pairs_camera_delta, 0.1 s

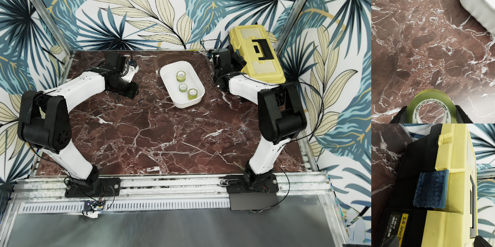R 213 -252 902, 45 -48 75, 48 -58 -66, 74. L -233 -143 913, 17 3 98, 92 34 -17, 46. Camera 842, 1 -47 -88

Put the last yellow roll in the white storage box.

R: position x=-11 y=+2 z=-24 rotation rx=-0.6 ry=-6.7 rz=-6.3 grip=+16 | L: position x=+37 y=-13 z=-5 rotation rx=-1.7 ry=+2.6 rz=+5.1 grip=-12
